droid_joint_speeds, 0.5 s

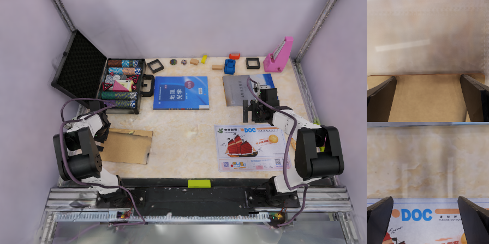R joints 5 88 48 -13 2 3, 356 -283 50, 58 2 -81, 2 -100 -1, 88. L joints 15 90 48 -34 -30 -66, 258 437 22, 5 53 -85, 99 -10 -1, 88. Camera -158 27 953, 48 2 -88, 0 -100 -2

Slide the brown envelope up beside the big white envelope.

[-0.20, -0.56, -0.15, -0.28, 0.01, 0.02, 0.00, 0.00, 0.04, -0.02, 0.04, 0.01, 0.00, 0.00]
